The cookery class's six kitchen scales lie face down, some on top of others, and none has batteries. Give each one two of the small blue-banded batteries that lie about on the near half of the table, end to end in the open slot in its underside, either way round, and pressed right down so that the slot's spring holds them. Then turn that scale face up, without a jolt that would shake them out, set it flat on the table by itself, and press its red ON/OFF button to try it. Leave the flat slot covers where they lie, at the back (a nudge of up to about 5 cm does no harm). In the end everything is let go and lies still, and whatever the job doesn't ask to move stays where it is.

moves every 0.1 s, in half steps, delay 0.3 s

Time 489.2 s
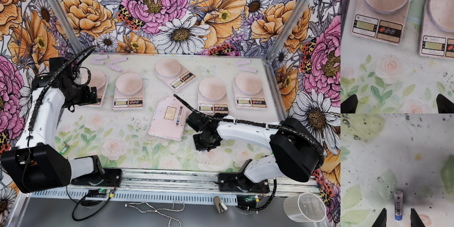C560 R538706326500600508598499519028 L412663362494591540599500515093

R502518494496498496500
R504512494
R502512494
R502510494
R502510494
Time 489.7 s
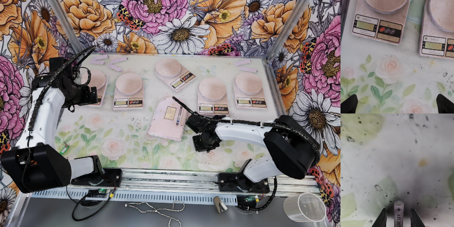C560 R537709326499600508598499520028 L412663362494591540599500515093

R502510496
R502510496
R502510496498500498472
R502510494498500498472
R502508494496500496490
R504506496496500496491
R500486498498500498491
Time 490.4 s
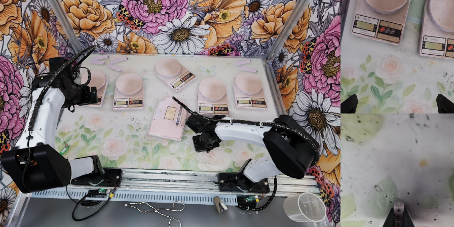C560 R537709326499600508598499520010 L412663362494591540599500515093

R498466500500500500491
R496446500
R494428504
R493430512508508500491
R497442514512516497491
R492452537516522495491
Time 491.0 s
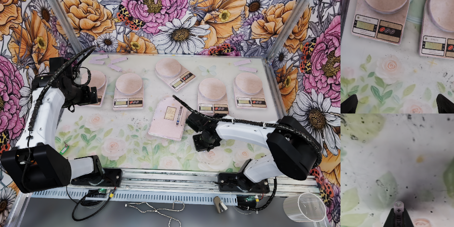C560 R537704327499600509598500520009 L412663362494591540599500515093

R485456559518526495491
R478458571520524497491
R476468579518524495491
R479476583518524495491
R475476592520524495491
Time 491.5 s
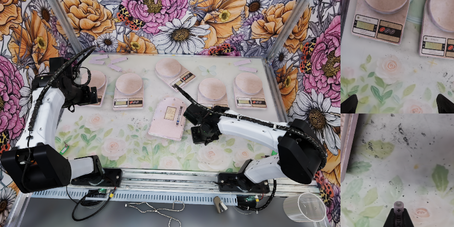C560 R532694334499599517599499512009 L412663362494591540599500515093

R480480571516520497491
R478482573518518497491
R475482582518520497491
R469482596520522497491
R476486577518520499491
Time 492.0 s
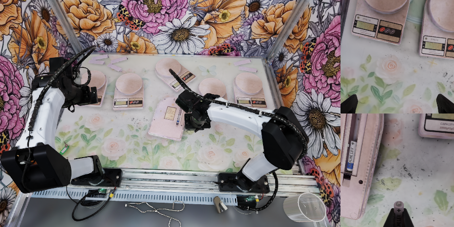C560 R528691346502597523600497502009 L412663362494591540599500515093

R476488575520520499491
R474488580520520499491
R467488594522522499491
R476490579518520499491
R480496569518520499491
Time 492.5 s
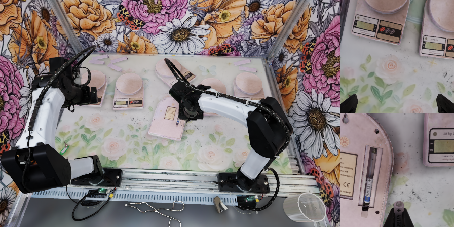C560 R522690358505595530600497493009 L412663362494591540599500515093

R481502561518518497491
R479506559518518497491
R483506555518518497491
R485502547516516499491
R490496537514514499491
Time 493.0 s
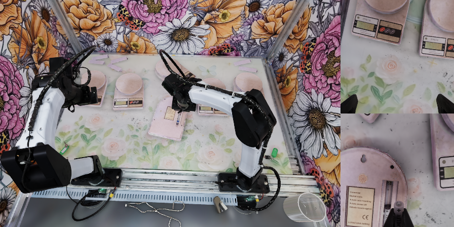C560 R517690371508593536599497485009 L412663362494591540599500515093

R491500525512510499491
R495504514510508499491
R495510510510506499491
R498518506508506498491
R500522502506506498491
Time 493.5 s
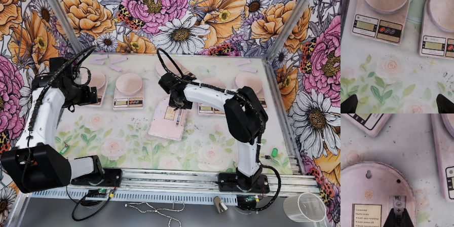C560 R515692375511591540598498479009 L412663362494591540599500515093

R498518500506506498491
R496514502506504498491
R496510504506504498491
R498506506506504498491
R498506506506504496491
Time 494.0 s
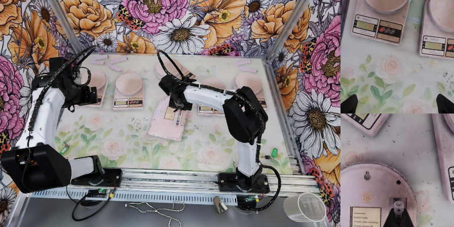C560 R515694375510591541598499478009 L412663362494591540599500515093

R500506504506504496491
R500506504506504496491
R500508504504504496491
R502508504
R502504502
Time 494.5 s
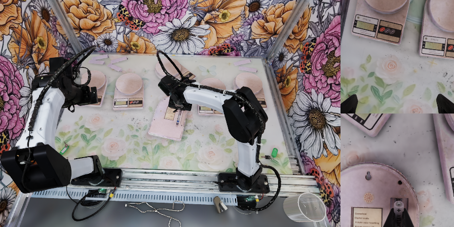C560 R515694375510590542597499478009 L412663362494591540599500515093

hold
R498496502
R498496500
R498496500
R498496500
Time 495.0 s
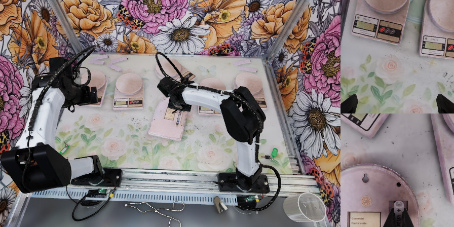C560 R515695376513589543597497476009 L412663362494591540599500515093

R498496500
R498496500
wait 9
R498508496
R498518492
R497526488
R499532486
R503530488
R503526490
R501524490
R503524486
